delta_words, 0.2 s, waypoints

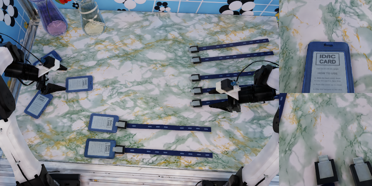R 260 794 311, -85 53 7, 9 1 100, 50. L -307 798 401, 84 54 6, 9 -2 -100, 85. Camera 852, -1 92 39, 100 1 0

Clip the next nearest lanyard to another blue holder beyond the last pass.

R left 21 down 14 away 2 ccw 4 tipright 1 open 9 L right 5 down 17 near 1 tipaway 1 ccw 1 open 6
